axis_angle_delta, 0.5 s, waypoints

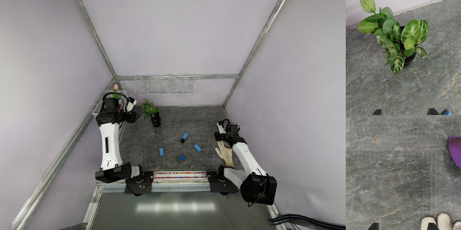R 287 -319 140, 62 6 -78, 9 -100 0, 47. L 324 306 362, 65 -30 -70, -39 -92 3, 43. Camera -117 55 900, 63 0 -78, -1 -100 0

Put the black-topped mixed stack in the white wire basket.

right position: 0.0 0.0 0.0; rotation: -0.07 0.67 0.73 0.1; gripper: 4.8
left position: -1.4 -14.7 -12.9; rotation: 0.48 0.79 -0.37 22.7; gripper: 5.2
